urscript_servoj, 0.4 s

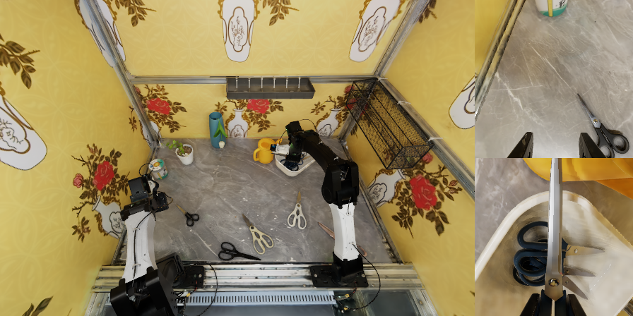R joints 13 133 120 -57 9 -62, 530 -205 98, 37 -7 -93, 89 -25 38, 22. L joints 22 57 43 -42 3 4, 249 403 149, 53 17 -83, 31 -95 0, 38. Camera -126 69 888, 63 1 -77, 0 -100 -1
servoj([0.2338, 2.3221, 2.0964, -0.9897, 0.1544, -1.0876]) # right
rq_move(191) # right
servoj([0.3870, 1.0024, 0.7579, -0.7365, 0.0510, 0.0746]) # left
rq_move(143) # left

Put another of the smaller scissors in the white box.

servoj([0.0897, 2.3765, 2.2131, -0.9041, 0.0287, -1.6180]) # right
rq_move(255) # right
